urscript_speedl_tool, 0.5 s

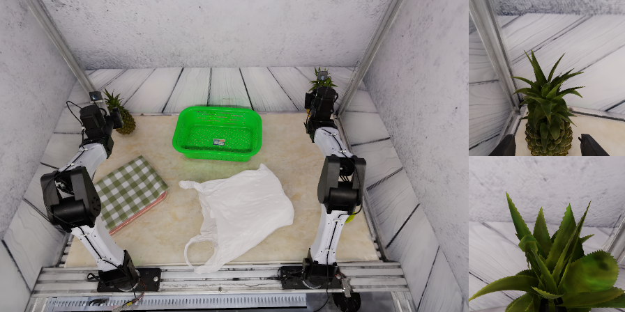R 332 659 747, 26 14 96, 96 -18 -23, 7. L -496 706 680, -24 28 93, 97 4 24, 49. Camera 923, 0 83 55, 100 0 0

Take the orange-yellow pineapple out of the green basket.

speedl(in_tool([-0.065, 0.089, 0.043, -0.03, 0.01, 0.17]), a=5) # right
rq_move(255) # right
speedl(in_tool([0.000, 0.000, 0.000, 0.00, 0.00, 0.00]), a=5) # left
rq_move(121) # left
